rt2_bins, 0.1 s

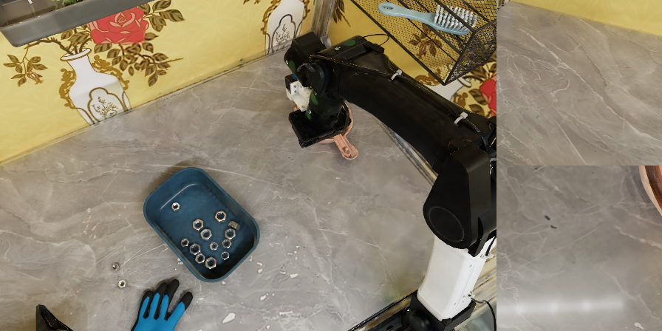R 398 -298 129, 8 -1 -100, -6 -100 1, 36. L 319 331 118, 96 17 -20, 20 -97 14, 90. Camera 124 -14 744, 41 -20 -89, -47 -88 -2

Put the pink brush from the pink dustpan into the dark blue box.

0 129 120 125 127 127 126 154 128 128 128 128 128 128 0
